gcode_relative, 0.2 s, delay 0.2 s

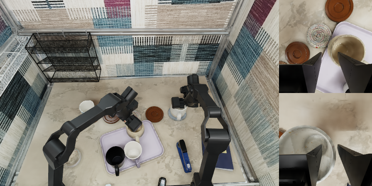R 445 -334 71, 31 0 -95, 2 -100 0, 34. L 347 -4 118, 25 -18 -95, -73 -68 -6, 35. Camera -101 -60 883, 63 -1 -78, -4 -100 -2

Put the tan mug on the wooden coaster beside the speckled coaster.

T1 G91 G1 X0.0 Y0.0 Z0.0 A0.0 B0.0 C0.0 S33.8
T2 G91 G1 X6.6 Y-5.3 Z-21.2
